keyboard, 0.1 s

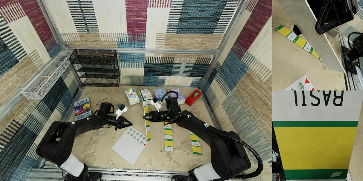R 65 674 409, -85 49 20, 53 72 45, 51. L -41 692 372, 96 25 -9, 7 -56 -83, 0. Camera 834, -1 72 69, 100 1 0

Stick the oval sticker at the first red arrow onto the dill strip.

R> d4 f4 s3 k2 e2 l3 x6 L> a3 f4 s7 i2 e1 j2
